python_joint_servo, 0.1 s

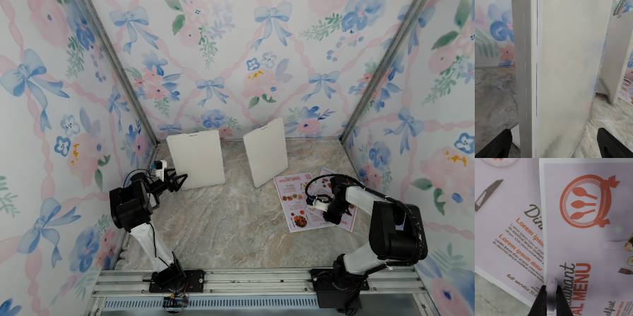R joints -6 90 46 -46 0 -65, 237 -335 14, 0 -1 -100, 85 -52 0, 8. L joints 27 118 49 52 74 -2, 432 347 111, 68 -73 -7, -68 -66 32, 81. Camera -116 64 885, 64 1 -77, -1 -100 -2
right.servo_j([-0.111, 1.574, 0.805, -0.801, 0.005, -1.142])
right.gripper.move(0.008)
left.servo_j([0.480, 2.056, 0.851, 0.908, 1.283, -0.031])
left.gripper.move(0.081)

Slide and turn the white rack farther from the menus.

right.gripper.move(0.000)
left.servo_j([0.450, 2.035, 0.786, 0.967, 1.273, -0.029])
left.gripper.move(0.059)
